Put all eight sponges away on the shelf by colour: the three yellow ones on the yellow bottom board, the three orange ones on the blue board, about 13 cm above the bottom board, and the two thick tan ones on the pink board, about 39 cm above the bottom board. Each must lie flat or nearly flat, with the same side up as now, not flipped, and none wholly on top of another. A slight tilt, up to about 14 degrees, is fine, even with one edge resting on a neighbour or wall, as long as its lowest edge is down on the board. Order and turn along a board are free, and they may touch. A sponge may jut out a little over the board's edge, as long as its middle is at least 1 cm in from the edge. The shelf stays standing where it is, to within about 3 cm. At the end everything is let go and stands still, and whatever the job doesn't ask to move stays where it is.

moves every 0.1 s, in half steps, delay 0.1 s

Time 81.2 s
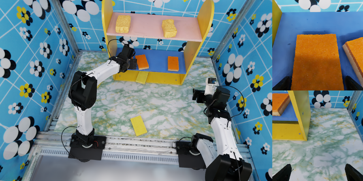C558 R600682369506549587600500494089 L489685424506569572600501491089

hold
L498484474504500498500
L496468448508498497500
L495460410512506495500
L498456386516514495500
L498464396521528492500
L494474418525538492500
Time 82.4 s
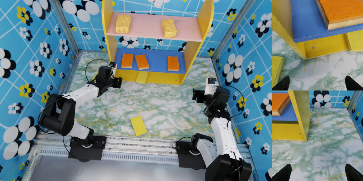C558 R600682369506549587600500494089 L470693398524563574595501468089

L380498509547536490500
L384504507540524493500
L388518506530514494500
L416518504518506495500
L434514503512502495500
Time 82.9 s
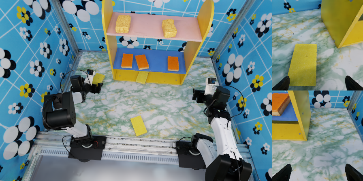C558 R600682369506549587600500494089 L435705398530551580594499465089

L474496504510504497500
L498486504510508499500
L510482505510508499500
L510482505508508499500
L508486503506506500500
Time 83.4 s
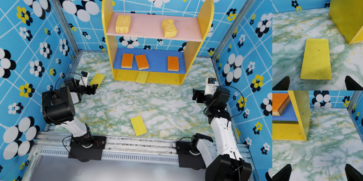C558 R600682369506549587600500494089 L428707398530549582594499466089

L508488503506506498500
L506488504504504498500
L504490502
L500492502
L500494502
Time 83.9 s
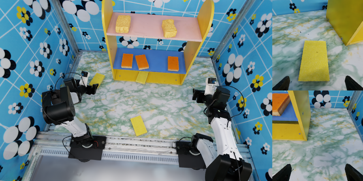C558 R600682369506549587600500494089 L429706398532547582593498464089

L498494502
L498494502
L498494502
L498494502
L498494502
L498496502
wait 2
